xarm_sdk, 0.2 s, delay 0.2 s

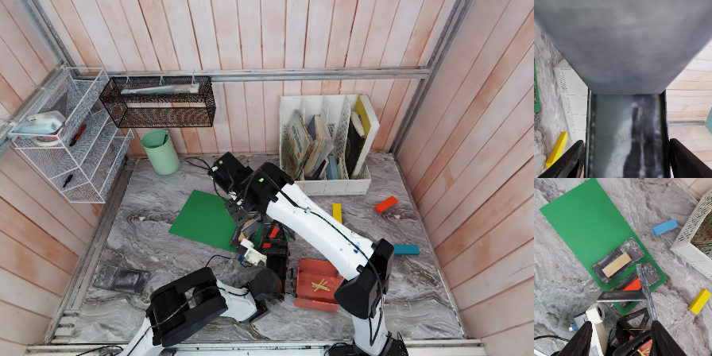R 336 -26 267, 46 10 -88, 48 -87 15, 51. L 328 -109 150, 97 -19 13, -11 13 99, 75. Camera -77 -55 889, 63 -4 -78, -9 -100 -2
right.set_servo_cartesian([335.5, -26.0, 266.7, 170.2, -26.6, 33.3])
right.set_gripper_position(478)
left.set_servo_cartesian([328.0, -109.3, 150.0, 82.6, 5.8, 78.2])
left.set_gripper_position(712)

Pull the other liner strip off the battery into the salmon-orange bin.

right.set_servo_cartesian([337.4, -22.7, 272.4, 169.9, -28.3, 33.4])
right.set_gripper_position(384)
left.set_servo_cartesian([328.0, -109.3, 155.1, 81.6, 6.1, 78.3])
left.set_gripper_position(545)
